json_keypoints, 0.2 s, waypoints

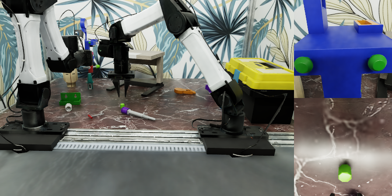R 242 63 62, 1 1 -100, 9 -100 -1, 22. L 420 247 187, 100 -6 -1, -6 -100 0, 26. Camera -658 -73 354, 95 4 -32, 4 -100 0
{"right": {"points": [241.4, 62.2, 182.0, 240.3, 84.3, 62.2, 243.9, 42.7, 61.8]}, "left": {"points": [299.9, 253.7, 188.8, 418.4, 224.0, 187.1, 421.0, 269.9, 187.2]}}

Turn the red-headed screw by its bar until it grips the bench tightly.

{"right": {"points": [265.7, 38.9, 204.9, 288.3, 79.3, 93.1, 295.9, 49.8, 88.2]}, "left": {"points": [300.0, 254.2, 189.1, 419.2, 237.0, 187.2, 420.4, 256.9, 187.2]}}
